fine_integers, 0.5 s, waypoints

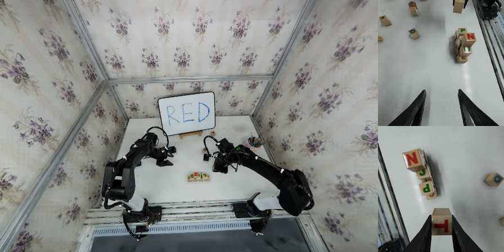R 211 -113 111, 9 37 -93, 97 -24 0, 29. L 268 147 117, -1 -70 -71, -100 0 1, 52. Camera -141 53 910, 66 -2 -76, -4 -100 0
21085,-11335,11129,-22621,-17657,-4445,2891,26833,14741,11690,17687,-17567,7108,5162

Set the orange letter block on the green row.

19512,-5625,12152,-20531,-19382,-4167,0,26827,14717,11694,17678,-17559,7115,5150
